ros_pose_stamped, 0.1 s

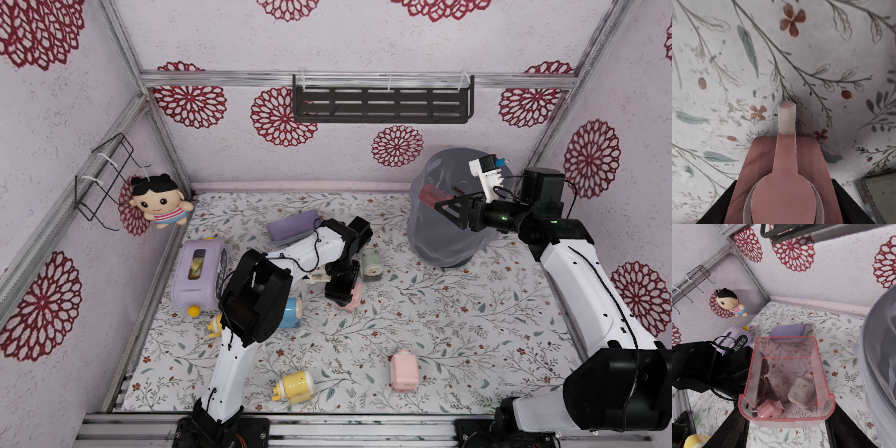R 391 -180 326, 55 77 -33, 62 -64 -45, 54. L 328 38 46, -3 -9 -100, 97 -26 -1, 56. Camera -131 59 879, 65 0 -76, 0 -100 0
right_pose: {position: {x: 0.3907, y: -0.1803, z: 0.3258}, orientation: {x: -0.795, y: -0.180, z: -0.434, w: 0.384}}
right_gripper: {position: 0.0540}
left_pose: {position: {x: 0.3281, y: 0.0381, z: 0.0465}, orientation: {x: 0.791, y: 0.609, z: -0.040, w: 0.027}}
left_gripper: {position: 0.0557}

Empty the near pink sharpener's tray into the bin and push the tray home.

right_pose: {position: {x: 0.3753, y: -0.1646, z: 0.3207}, orientation: {x: -0.773, y: -0.228, z: -0.466, w: 0.364}}
right_gripper: {position: 0.0499}
left_pose: {position: {x: 0.3281, y: 0.0383, z: 0.0365}, orientation: {x: 0.791, y: 0.609, z: -0.040, w: 0.025}}
left_gripper: {position: 0.0452}
